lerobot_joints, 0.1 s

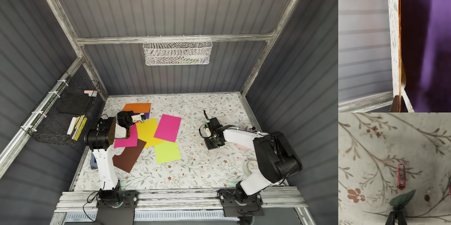R joints 17 94 47 -32 3 5, 280 -218 14, 18 2 -98, 23 -97 2, 6. L joints 2 127 55 53 2 90, 543 316 47, 95 0 -32, -32 0 -95, 0. Camera -79 23 821, 62 2 -79, -1 -100 -3
{"right_j1.pos": 17.3, "right_j2.pos": 94.4, "right_j3.pos": 46.6, "right_j4.pos": -31.9, "right_j5.pos": 2.8, "right_j6.pos": 4.9, "right_grip.pos": 6, "left_j1.pos": 2.0, "left_j2.pos": 127.0, "left_j3.pos": 55.1, "left_j4.pos": 53.4, "left_j5.pos": 1.6, "left_j6.pos": 90.3, "left_grip.pos": 0}

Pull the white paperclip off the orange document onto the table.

{"right_j1.pos": 17.1, "right_j2.pos": 93.7, "right_j3.pos": 46.3, "right_j4.pos": -31.3, "right_j5.pos": 1.4, "right_j6.pos": 4.0, "right_grip.pos": 3, "left_j1.pos": 2.0, "left_j2.pos": 127.0, "left_j3.pos": 55.1, "left_j4.pos": 53.4, "left_j5.pos": 1.6, "left_j6.pos": 90.3, "left_grip.pos": 0}
